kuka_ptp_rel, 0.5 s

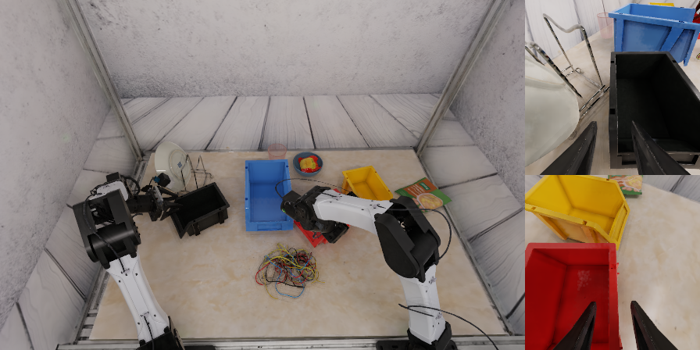R joints 41 121 88 -68 43 104, 345 -159 70, 34 -60 -72, -86 -50 2, 47. L joints 26 130 92 -48 60 84, 452 365 66, 41 -76 -51, -88 -48 0, 43. Camera -140 88 867, 66 -1 -75, -2 -100 0

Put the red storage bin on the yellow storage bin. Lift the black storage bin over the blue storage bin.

R: PTP_REL {A1 0.00, A2 0.09, A3 0.07, A4 0.11, A5 0.20, A6 -0.07}
R: GRIP(46.6)
L: PTP_REL {A1 -0.04, A2 -0.09, A3 -0.11, A4 0.12, A5 0.00, A6 -0.11}
L: GRIP(42.3)
